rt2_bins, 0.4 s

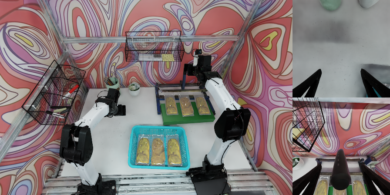R 540 -331 340, 90 -11 -42, -13 -99 0, 92. L 406 187 127, 42 -2 -91, -6 -100 0, 92. Camera -142 52 880, 65 -8 -75, -13 -99 -1

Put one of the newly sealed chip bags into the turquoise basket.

0 98 132 130 128 131 128 0 128 128 128 128 128 128 0
